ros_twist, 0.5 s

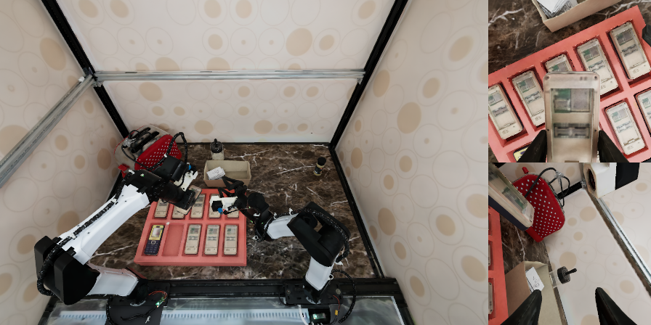R 339 19 192, 72 69 3, 28 -33 90, 56. L 279 149 187, 34 -19 -92, -44 -90 3, 47. Camera -129 -55 885, 64 -1 -77, -1 -100 0

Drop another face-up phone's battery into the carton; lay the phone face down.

right_twist: {linear: {x: 0.105, y: -0.007, z: -0.063}, angular: {x: 0.48, y: 0.50, z: -0.10}}
right_gripper: {position: 0.056}
left_twist: {linear: {x: -0.095, y: 0.053, z: -0.087}, angular: {x: 0.00, y: 0.09, z: 0.48}}
left_gripper: {position: 0.036}
